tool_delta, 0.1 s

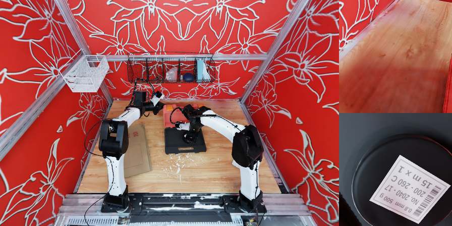R 140 715 418, -2 100 9, 33 -8 94, 96. L -35 619 589, 86 32 39, 41 1 -91, 0. Camera 787, 0 76 65, 100 1 0

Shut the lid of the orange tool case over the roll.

R454490479502498502501 L489497506499500498500
